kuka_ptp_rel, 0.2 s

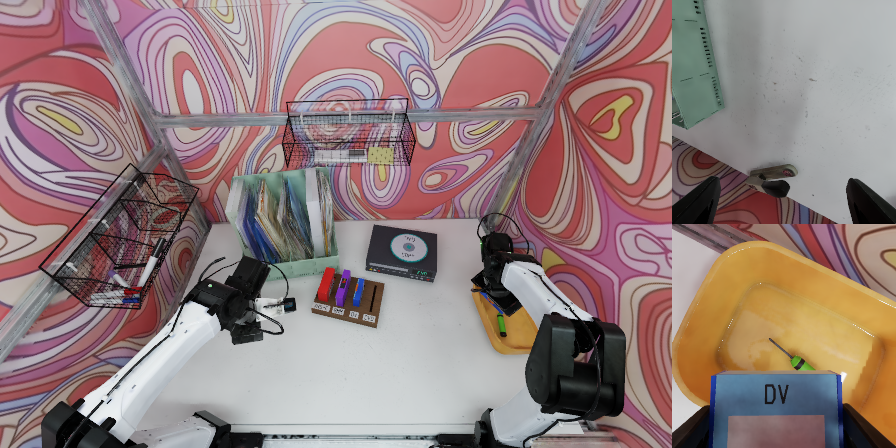R joints -9 94 68 -48 24 50, 338 -424 111, 20 -42 -88, -89 -46 2, 79. L joints -22 72 62 -63 -15 60, 258 246 163, 37 14 -92, -91 -15 -38, 85. Camera -89 3 843, 70 3 -71, 1 -100 -3

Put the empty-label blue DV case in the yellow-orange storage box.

R: PTP_REL {A1 -2.83, A2 3.23, A3 0.33, A4 2.23, A5 0.74, A6 1.41}
R: GRIP(37.5)
L: GRIP(85.6)
